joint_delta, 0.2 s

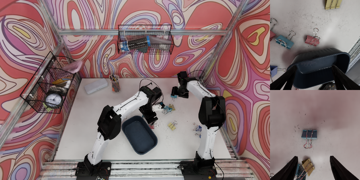R joints 6 121 99 -50 4 17, 478 -274 82, 31 -6 -95, -22 -97 -1, 71. L joints -47 125 115 -81 11 18, 262 -26 116, -14 -12 -98, -89 -42 18, 78. Camera -124 63 884, 64 0 -77, -1 -100 0

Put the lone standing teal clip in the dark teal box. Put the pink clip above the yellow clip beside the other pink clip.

R515563568495525543501 L474567576486448464499
